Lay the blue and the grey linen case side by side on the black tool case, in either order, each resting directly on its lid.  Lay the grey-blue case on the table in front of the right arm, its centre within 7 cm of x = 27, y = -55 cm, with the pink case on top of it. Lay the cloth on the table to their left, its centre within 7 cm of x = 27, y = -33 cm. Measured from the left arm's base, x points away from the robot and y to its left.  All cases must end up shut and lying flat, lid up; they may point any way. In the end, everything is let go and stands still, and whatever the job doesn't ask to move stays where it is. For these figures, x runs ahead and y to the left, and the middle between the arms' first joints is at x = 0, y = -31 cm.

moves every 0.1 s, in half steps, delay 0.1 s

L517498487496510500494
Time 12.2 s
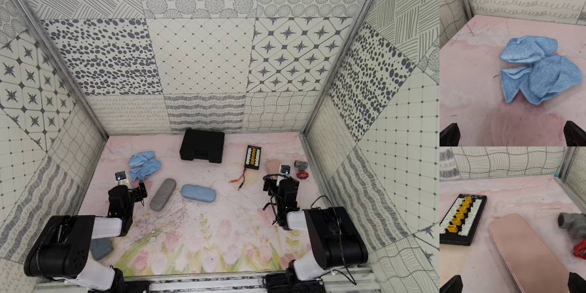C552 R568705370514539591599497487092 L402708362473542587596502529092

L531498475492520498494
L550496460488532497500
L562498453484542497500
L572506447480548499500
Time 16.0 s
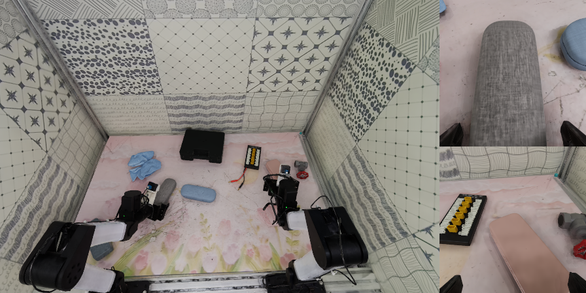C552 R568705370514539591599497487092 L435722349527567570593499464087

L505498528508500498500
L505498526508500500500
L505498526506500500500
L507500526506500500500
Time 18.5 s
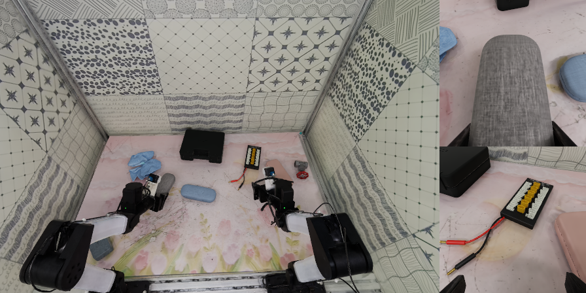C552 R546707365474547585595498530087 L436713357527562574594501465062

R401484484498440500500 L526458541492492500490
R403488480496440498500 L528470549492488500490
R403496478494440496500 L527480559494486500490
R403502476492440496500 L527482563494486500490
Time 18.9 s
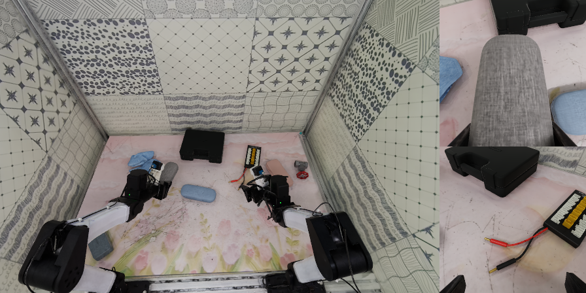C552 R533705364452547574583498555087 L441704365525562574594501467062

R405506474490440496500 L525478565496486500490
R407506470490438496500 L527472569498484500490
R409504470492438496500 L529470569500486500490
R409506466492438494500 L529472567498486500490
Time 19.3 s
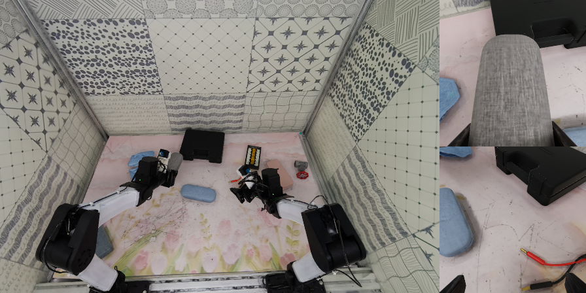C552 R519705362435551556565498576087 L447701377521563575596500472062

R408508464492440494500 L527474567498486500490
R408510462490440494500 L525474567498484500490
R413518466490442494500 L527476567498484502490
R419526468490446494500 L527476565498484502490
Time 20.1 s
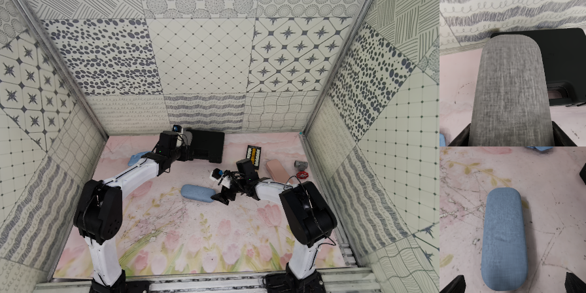C552 R494711357421558519524501597087 L458691401513562577599500483062

R488494503502496504500 L527488561496484502490
R490490506502498504500 L527492563494484502490
R492492504 L527508561494482502490
R492492504 L525524559494482504490
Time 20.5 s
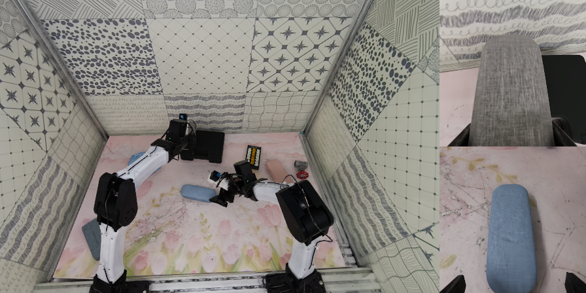C552 R493712356421559518523501597087 L463687414509561578599499490062

R492492504 L518552545494486504490
R494494502 L513572533492490504490
R494500498 L503560514492494504490
R496504496 L502550510498494502490
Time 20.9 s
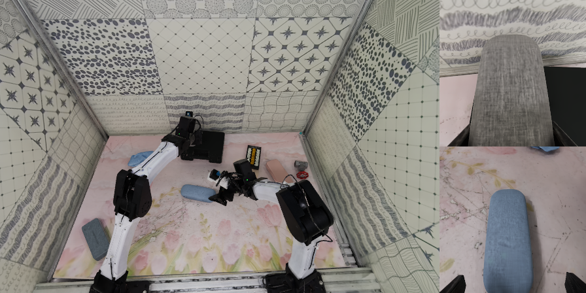C552 R492711357420557518522500598087 L467694422504564577600500495062

R498504496 L500534508
L502528510506496500490
L502534508
L502536506
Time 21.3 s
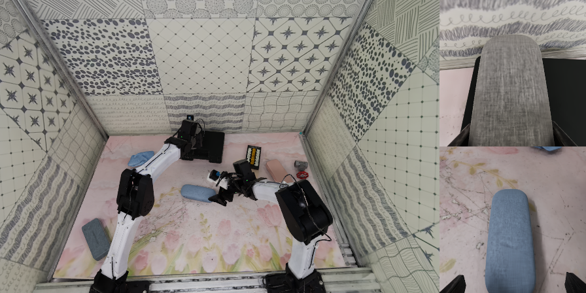C552 R492712356420557517521501598087 L467700423503565576600500496062

L502536504
L502532504
L502528504
L502526504
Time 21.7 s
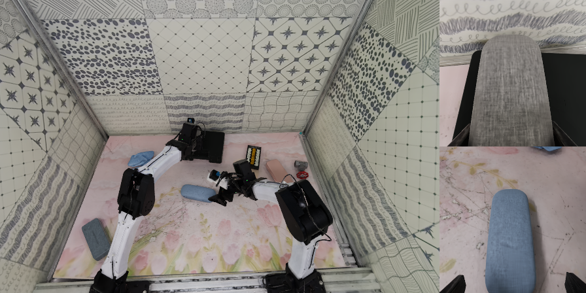C552 R492712356420557517521501598087 L467704423503564576600501496062

L502528504
L502528502
L500524502
L500518500
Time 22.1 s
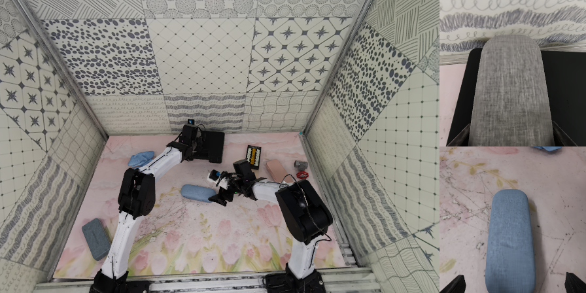C552 R492712356420557517521501598087 L468706423503564577600500496062

L500512502
L500512502
L500512500
L500512500
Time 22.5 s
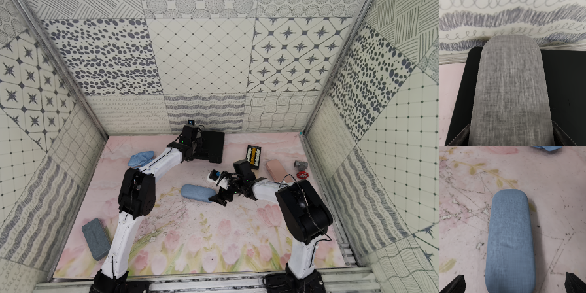C552 R492712356420557517521501598087 L468707423503564577600500496062

L500512500
L500508500
L502504500
hold
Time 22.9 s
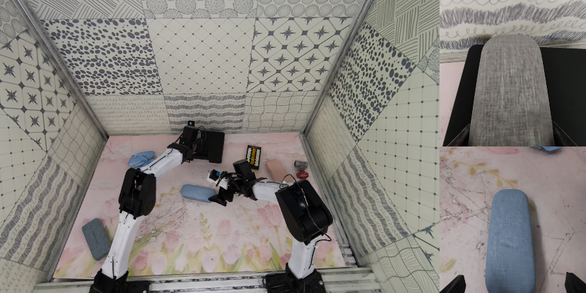C552 R492712356420557517521501598087 L467708423502564577600501497062

hold
hold
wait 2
R500500496502498508500 L500500500498500500521
R498502490503496516500 L500500500498500500521
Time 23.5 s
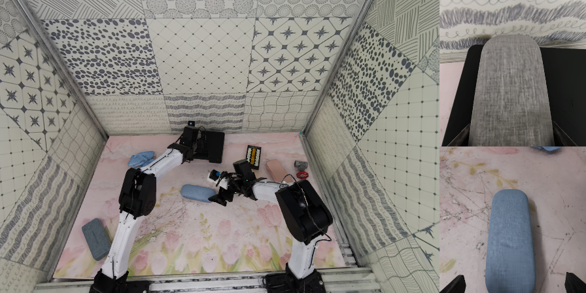C552 R492711356420557517521501598087 L468708423502563577600501497062

R492512490503496516500 L500498500498500500518
R486522493502496510500
R478526503502498506500 L498474498
R474532505 L498456494
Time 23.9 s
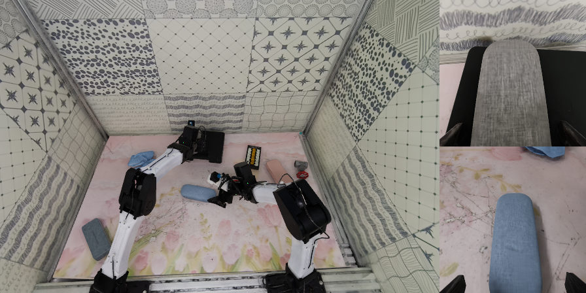C552 R490713355416552516520501598087 L468707424502563578600501497081

R464540506 L498434490
R457546512 L497416486
R455544520 L495402478
R459538526506504502500 L491394472
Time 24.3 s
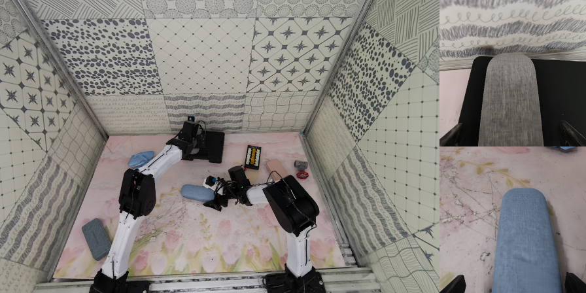C552 R485721354416552513517504598087 L468701424502564577600501497081

R475520525508506502500 L476400453498498500510
R487508523508506500500 L463402438498492500510
R497500520506506500500 L449424424498488500505
R499500516506506500500 L441450421496486500500
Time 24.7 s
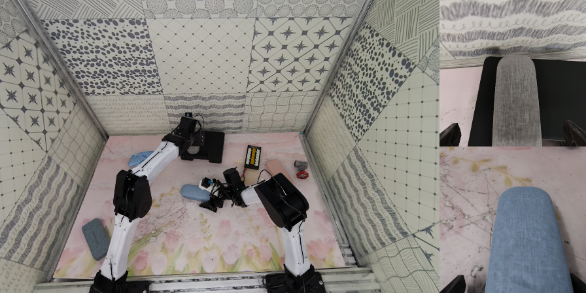C552 R481724355415551514517503598087 L465692418500566575600501499090

R499502514504504500500 L439476421496486500500
R499504512 L439486429496484498500
R500506508 L439482431500484496500
R502504506 L439474433502484496500
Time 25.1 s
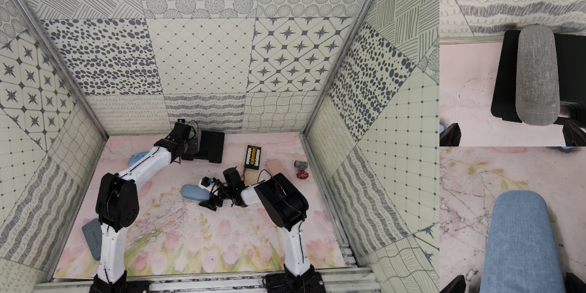C552 R480724356415550515519502598087 L458693405495571571600503504090

R502502504 L435470433504482496500
R500500504 L431468437504482496500
L431474437502482496500
L431480433502482496500
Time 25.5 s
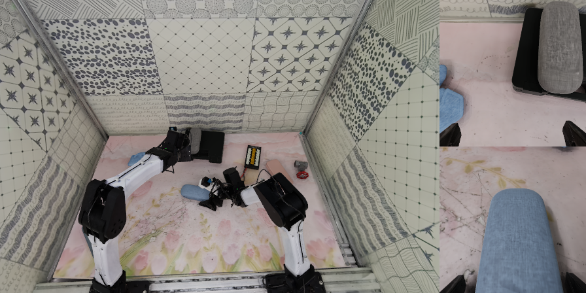C552 R480724357415551516519501598087 L450694394490572568599503511090

L431484431500482496500
L431486429500482496500
L431486431500482496500
L431490429500482496500
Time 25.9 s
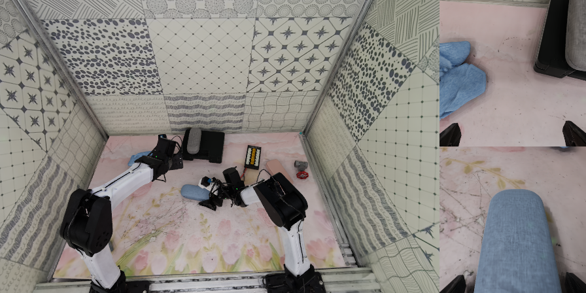C552 R480724357415551516519501598087 L441695383486574566598502518090

L433492427498482498500
L433494427498482498500
L433496425496482498500
L431500421494482498500
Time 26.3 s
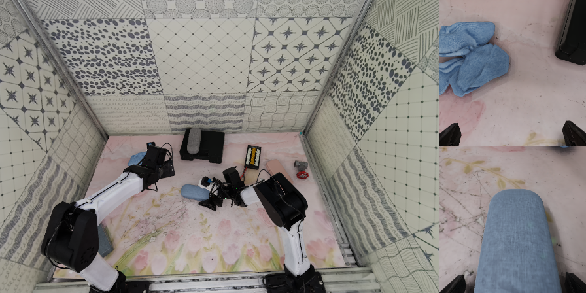C552 R480724357415551516519501598087 L433696372482576563597501525090

L432504419494484498500
L434508417492484498500
L434510415492484498500
L438512415490484498500
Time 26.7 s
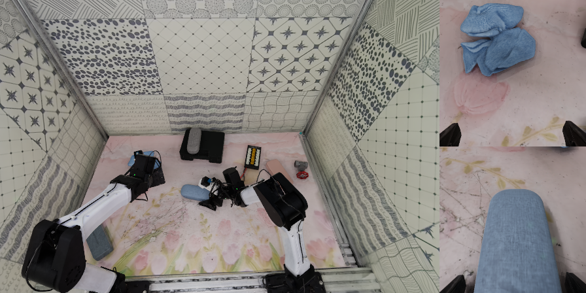C552 R480724357415551516519501598087 L423696362478577560594501533090

L440514413490486498500
L442516413490486496500
L442518411490486496500
L444520411488488495500
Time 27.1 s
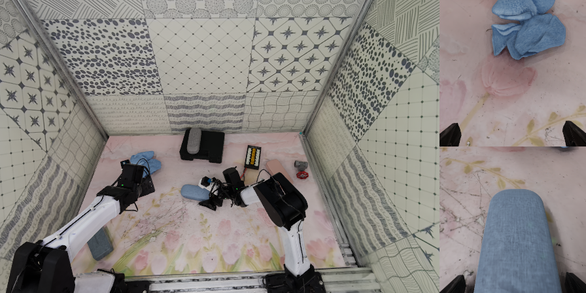C552 R480724357415551516519501598087 L414698351474578556591501541090

L446520411488488495500
L448522410486488493500
L450524410486490493500
L452526408486492493500
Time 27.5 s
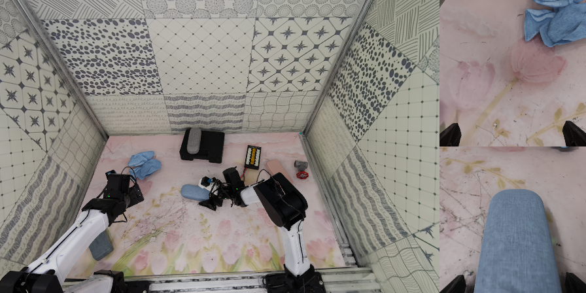C552 R480724357415551516519501598087 L405699340470580552587500550090

L454528408486494495500
L456528408486494495500
L458528410484494493500
L458530410484494493500
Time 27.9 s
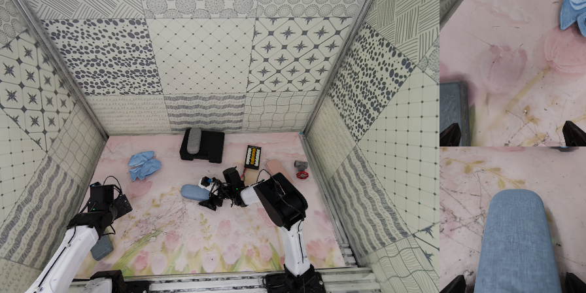C552 R480724357415551516519501598087 L395701328467582547582500557090

L462532410484496491500
L468532412486498491500
L485526435488504491500
L492530448488506491500
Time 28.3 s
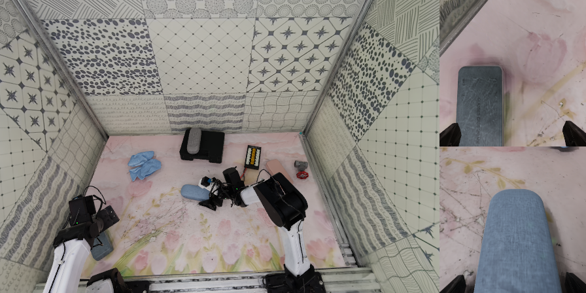C552 R480724357415551516519501598087 L386703316464584541576501564090

L496532454490506492500
L492534452490504492500
L498528458492504494500
L503528472494506494500
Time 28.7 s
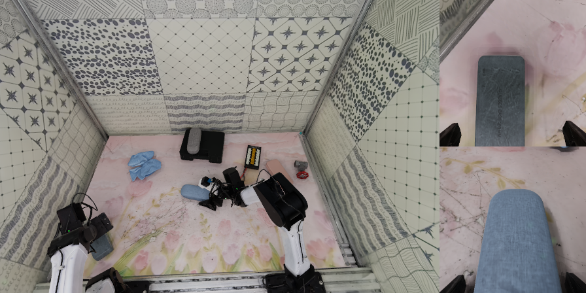C552 R480724357415551516519501598087 L382706310465586537575502566090

L509530480496508494500
L509530484498506494500
L507528488500506496500
L504526492
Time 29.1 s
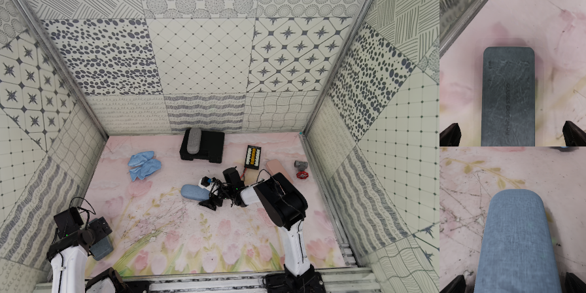C552 R480724357415551516519501598087 L381709307466587536575502566090

L502524492
L502520494
L504514494
L508510496
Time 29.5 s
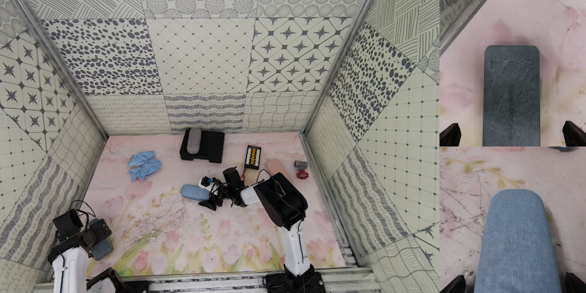C552 R480724357415551516519501598087 L380711307466587536576502565090

L508508494
L510510494
L510510492
L508508494
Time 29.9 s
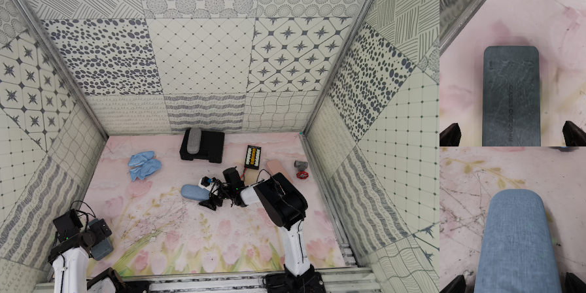C552 R480724357415551516519501598087 L380712307467587537576502565090

L506506496
L504502498
L502502496
hold
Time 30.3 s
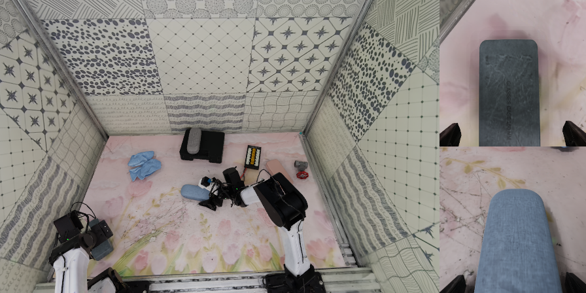C552 R480724357415551516519501598087 L381713307468587537577501564090

hold
hold
hold
R500498500500500500460 L498520500498498500500
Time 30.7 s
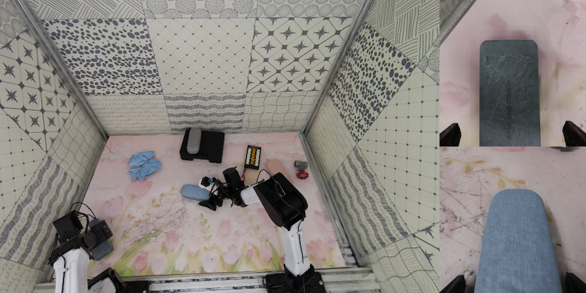C552 R480724357415551516519501598087 L381713306468587537577501564090

R500498498500500500460 L492536502
R500498500500500500460 L488546505
R500498500500500500460 L483544511
R500474500500500500460 L481538519506498504500
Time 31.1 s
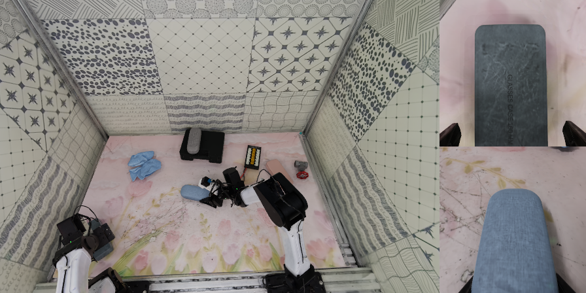C552 R480724357415551516519501598061 L382720305470589535577501564090

R500450500500500500460 L479532523508500506500
R502422500 L479514523510500508500
R500396504 L483500521510500508500
R495376518508502504490 L485490519508500506500
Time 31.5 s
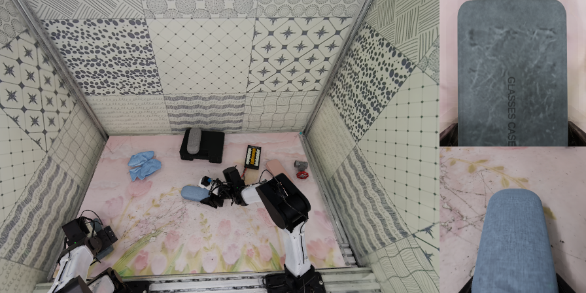C552 R481722355416553514519505598061 L381727305471590533576501565090

R495370528510500504490 L489490514506500506500
R498382536508506502490 L492494510
R504396542506512502490 L494494510
R512414549504528500490 L494496508
